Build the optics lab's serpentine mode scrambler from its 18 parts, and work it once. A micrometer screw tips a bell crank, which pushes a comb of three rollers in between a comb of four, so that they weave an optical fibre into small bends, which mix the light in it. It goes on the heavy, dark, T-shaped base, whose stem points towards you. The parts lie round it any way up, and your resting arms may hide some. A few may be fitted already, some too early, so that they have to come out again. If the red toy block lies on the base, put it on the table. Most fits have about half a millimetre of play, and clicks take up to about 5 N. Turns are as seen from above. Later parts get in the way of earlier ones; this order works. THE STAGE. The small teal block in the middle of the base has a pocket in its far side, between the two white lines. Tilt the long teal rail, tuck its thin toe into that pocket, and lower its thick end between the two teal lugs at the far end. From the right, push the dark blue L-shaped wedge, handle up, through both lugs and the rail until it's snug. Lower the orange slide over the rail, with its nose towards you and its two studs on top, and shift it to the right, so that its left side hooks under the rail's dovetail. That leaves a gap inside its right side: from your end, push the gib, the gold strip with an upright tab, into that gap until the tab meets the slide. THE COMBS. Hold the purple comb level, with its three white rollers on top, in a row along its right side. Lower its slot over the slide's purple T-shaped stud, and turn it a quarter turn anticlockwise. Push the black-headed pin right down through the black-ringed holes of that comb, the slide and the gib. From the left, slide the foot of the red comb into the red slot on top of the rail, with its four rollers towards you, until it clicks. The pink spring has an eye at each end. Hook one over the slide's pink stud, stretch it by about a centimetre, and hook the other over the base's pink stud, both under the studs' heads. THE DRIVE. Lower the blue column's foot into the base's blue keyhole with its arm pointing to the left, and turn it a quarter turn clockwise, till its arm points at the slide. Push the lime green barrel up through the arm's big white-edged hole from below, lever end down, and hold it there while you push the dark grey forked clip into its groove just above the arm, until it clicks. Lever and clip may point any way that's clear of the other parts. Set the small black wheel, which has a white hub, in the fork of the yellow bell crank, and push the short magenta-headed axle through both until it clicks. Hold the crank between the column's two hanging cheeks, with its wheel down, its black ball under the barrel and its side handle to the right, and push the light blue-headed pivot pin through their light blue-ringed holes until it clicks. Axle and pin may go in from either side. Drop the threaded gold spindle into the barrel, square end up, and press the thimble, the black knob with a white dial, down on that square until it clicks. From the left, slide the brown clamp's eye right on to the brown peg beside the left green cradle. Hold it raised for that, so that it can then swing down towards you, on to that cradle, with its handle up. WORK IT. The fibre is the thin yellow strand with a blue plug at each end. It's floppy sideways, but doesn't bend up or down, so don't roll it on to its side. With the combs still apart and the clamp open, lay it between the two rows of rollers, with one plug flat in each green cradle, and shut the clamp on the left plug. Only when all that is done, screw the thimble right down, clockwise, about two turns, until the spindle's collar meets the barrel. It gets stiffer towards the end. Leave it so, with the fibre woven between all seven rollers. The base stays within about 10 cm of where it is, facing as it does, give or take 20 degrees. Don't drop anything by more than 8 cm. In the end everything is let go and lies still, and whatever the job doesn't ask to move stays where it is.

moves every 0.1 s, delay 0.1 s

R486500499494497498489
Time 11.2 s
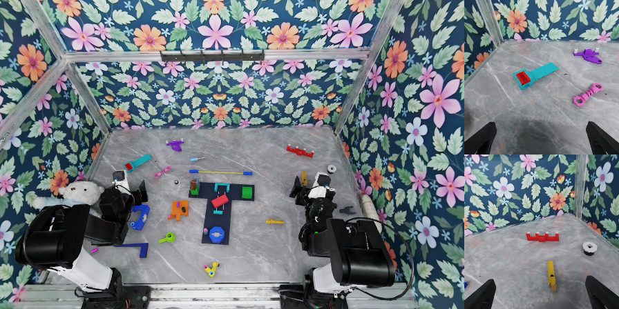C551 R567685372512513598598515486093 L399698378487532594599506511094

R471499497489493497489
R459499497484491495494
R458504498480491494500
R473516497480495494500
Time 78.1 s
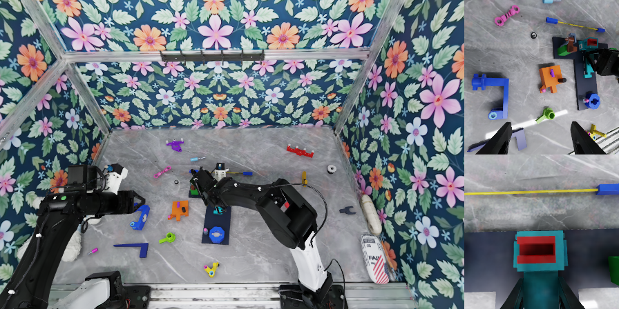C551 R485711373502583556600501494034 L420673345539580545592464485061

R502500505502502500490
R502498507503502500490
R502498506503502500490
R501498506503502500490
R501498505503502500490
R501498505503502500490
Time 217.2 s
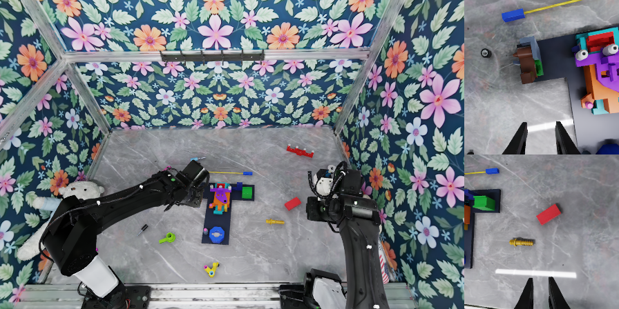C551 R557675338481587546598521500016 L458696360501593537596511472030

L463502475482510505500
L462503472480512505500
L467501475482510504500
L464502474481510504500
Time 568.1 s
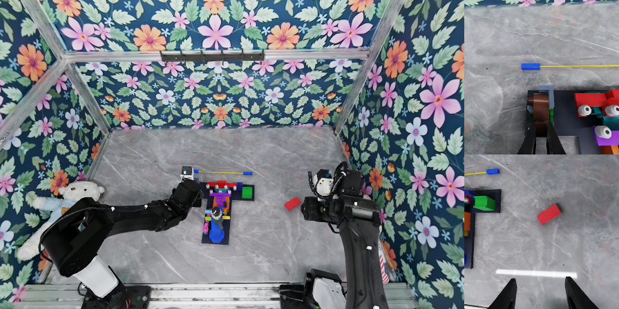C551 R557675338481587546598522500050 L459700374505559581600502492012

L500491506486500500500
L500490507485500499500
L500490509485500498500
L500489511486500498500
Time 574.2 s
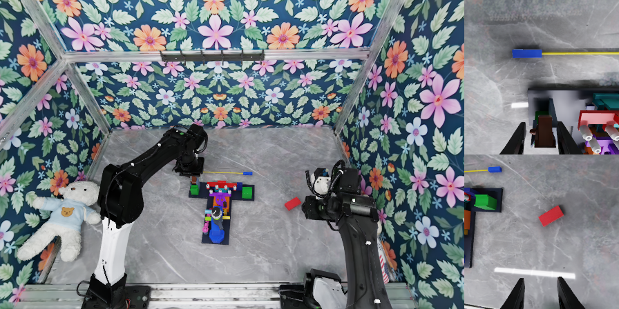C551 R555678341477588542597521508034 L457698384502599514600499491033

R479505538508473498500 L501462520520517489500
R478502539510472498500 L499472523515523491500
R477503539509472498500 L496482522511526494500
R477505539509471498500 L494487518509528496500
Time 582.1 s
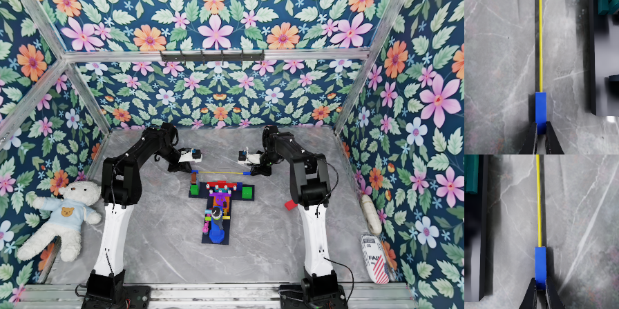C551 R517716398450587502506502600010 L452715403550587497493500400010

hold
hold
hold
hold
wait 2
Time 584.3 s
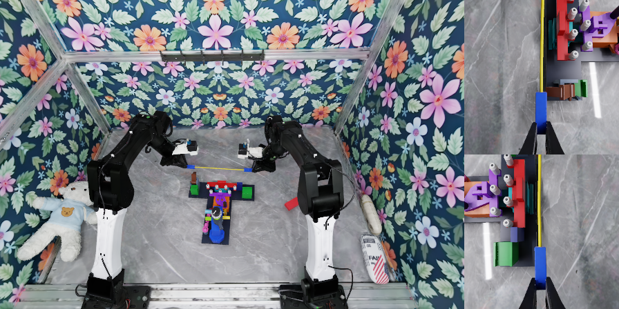C551 R517692384451587499507505600010 L452692391550586493490497401010

R502488479505501502491 L501487476505499499491
R502491480505501502491 L501489478505499499491
R502493481505502502491 L501492479506499499491
R502499489505502502491 L500497485506498499491
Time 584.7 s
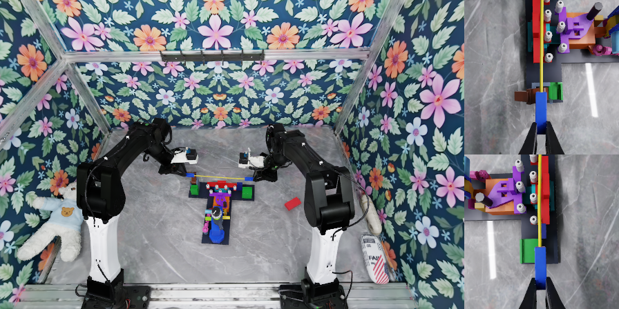C551 R518693373451587499507505600010 L452692381550586491488497401010

R501503495505502502491 L500501491505498499491
R501504501505501502491 L500503496505498499491
R500502503504501502491 L501501499505498499491
R500499504504501502491 L501498499505498499491
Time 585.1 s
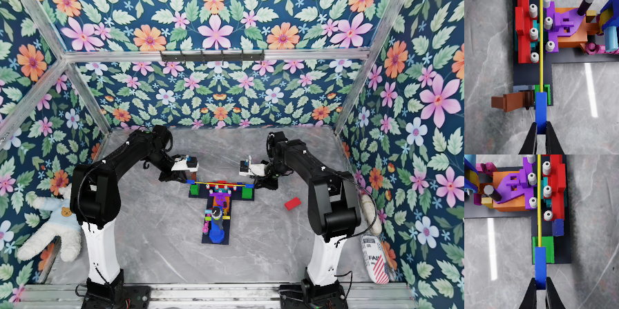C551 R518697370451587500507504600010 L452697377550586491488497401010

R500497505504501502491 L500496500505497499491
R500498504504501502491 L499496500505497499491
R500497504504501502491 L499496500505498499491
R501498504504501502491 L500496501504498499491
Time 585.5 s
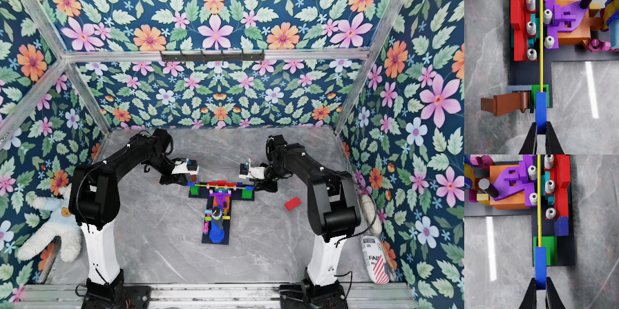C551 R518700369451587500508504600010 L452700377550586492488498401010

R501496505504501502491 L500495501504498499491
R501494505503501502491 L500493501504498499491
R501492505503501501491 L500492500503498499491
R501490505503501501491 L500490499503498499491
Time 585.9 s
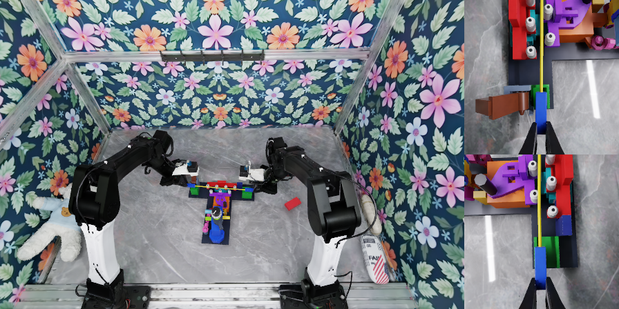C551 R518702369450587501508503600010 L452701377550586493488499401010

R501490505503500502491 L499490499503498499491
R501490505503500502491 L499490499503498499491
R500491505503500502491 L499490499503498499491
R500491504 L500490500502498499491
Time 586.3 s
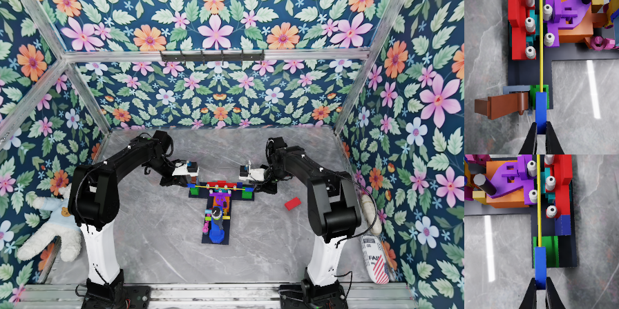C551 R518701369451587502508502600010 L452700376550586494488500401010

R500493504 L501493501
R499496503 L501496501
R499498503 L501498500
R499498503
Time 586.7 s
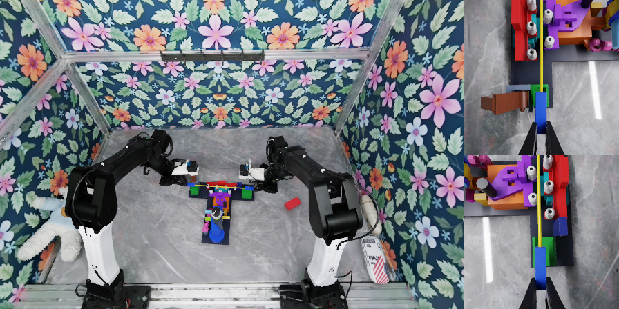C551 R518700370450587503508501600010 L452699376550587496490501401010

R499498502
R499499502
hold
hold
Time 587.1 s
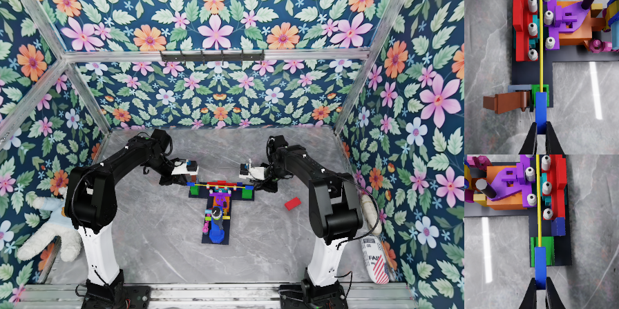C551 R518699370450587504508500600010 L452698377550586496490502401010

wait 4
R498501500
R498501500
R499503500 L500503500
R500505500499500500491 L500505500500500501491
R501507500 L500507501
R502508500 L501508501
R502510500 L501509502
R502512500 L501511502
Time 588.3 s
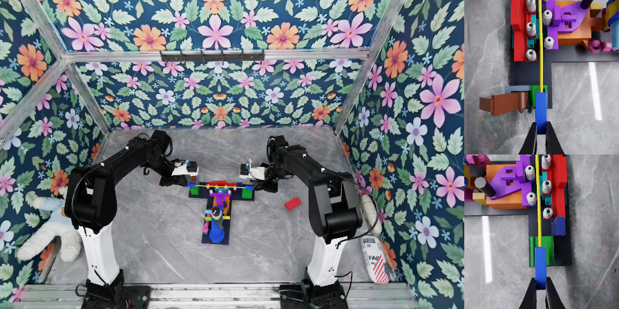C551 R518700370450586503508500600010 L453699376551586496490501401010

R501511499 L500511502
R501513498 L500512502
R501513496 L500512502
R501516496 L500514502
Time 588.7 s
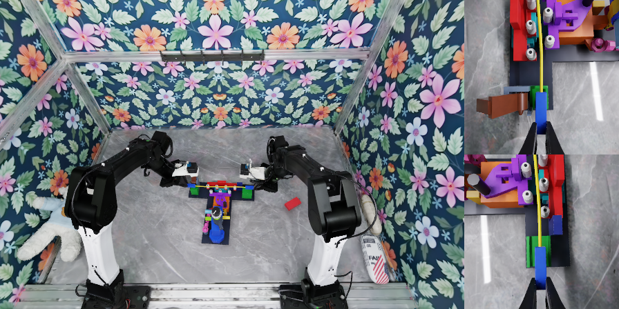C551 R518701371450586504508500600010 L453700376551586496490502401010

R501517495 L500516502
R501515495 L500514502
R501513494 L500512502
R501512494 L500510502
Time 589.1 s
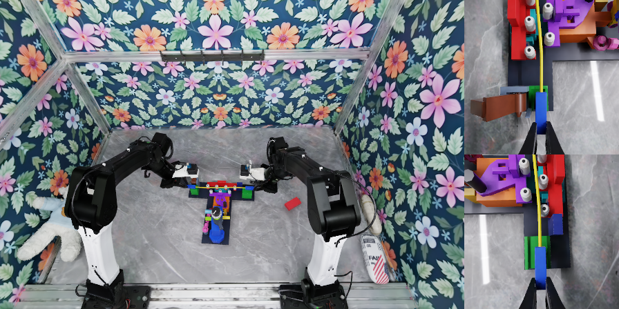C551 R518703372450586505508499600010 L453702376551586497490502401010

R501511494 L500510502
R501511493 L500510502
R501511493497501499491 L500510501
R501510494497501499491 L500509501
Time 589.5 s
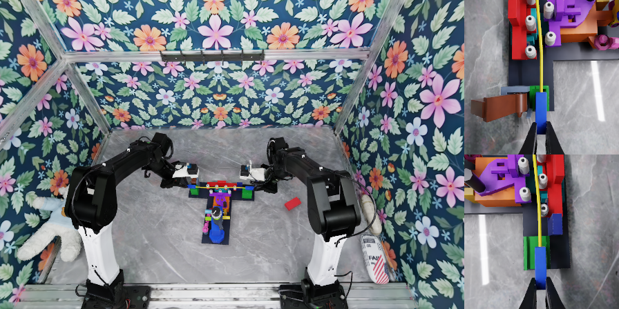C551 R518704371449586504508499600010 L453703376551586497490502401010

R501507496 L500507501
R501504498 L500504500
R501502497 L499503500
R501501498 L499501500
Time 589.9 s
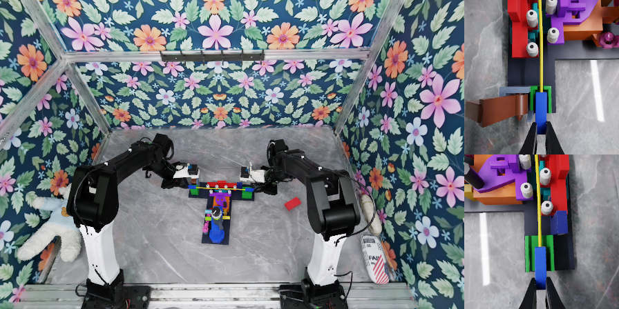C551 R518705371449586504508500600010 L453704377551586496490502400010

R501501498
hold
R502500499
R502500499
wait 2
L498500501
L499500501
hold
R501500499500500499534 L499500501501500501516
R501500499500500499534 L499500501501500501516
R502500500500500499524 L499500501501500501513
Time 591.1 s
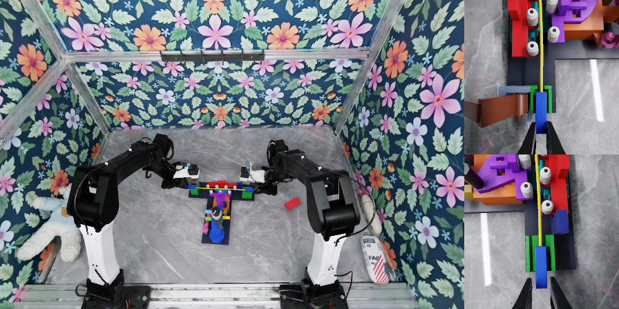C551 R518705370449586503509502600042 L452704377550587497491501400024

R501500501
hold
R501500502
R501500502
R501500502
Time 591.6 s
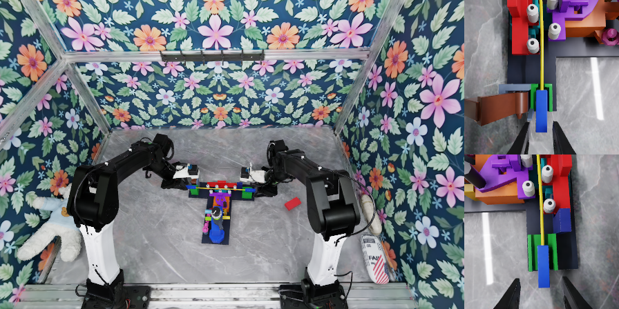C551 R518705370450586503509502600042 L452704377549587497491502400024

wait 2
R501496503 L498496499
R502494504502499501500 L496494499499500498500
R503490503 L495490499
R505487503 L495487500
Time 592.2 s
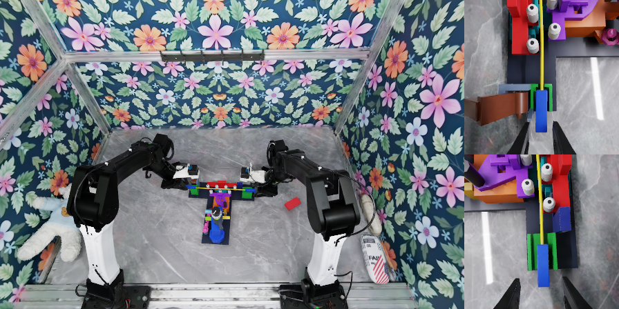C551 R519705370450587503509502600042 L452704377549587496490501400024

R508481502 L492481501
R510474503 L491475502
R515463500503503502500 L489466504500497499500
R520454497502506502500 L488458506498494500500
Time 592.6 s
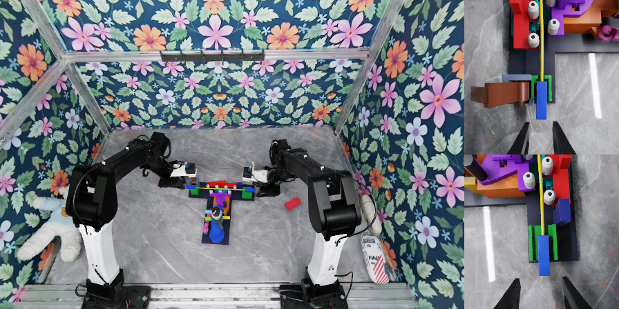C551 R522703370451587502510503599042 L449701378549587496491500400024

R523454490501513503500 L495457508495488503500
R522459485499519503500 L500462509492483505500
R519469479497524504500 L504474507488478508500
R518478475494526505500 L505485506485476509500
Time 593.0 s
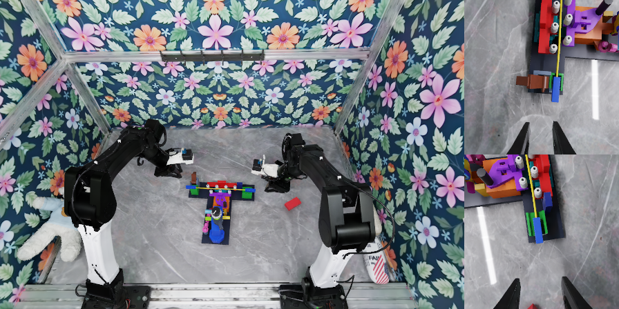C551 R530691367451586513525500597042 L448687384547588502504500400024

R518483477493528505500 L507495505484474510500
R519484481494529504500 L506498505484473510500
R519484483495529504500 L504497506486471510500
R519484484496529504500 L504495508488471509500
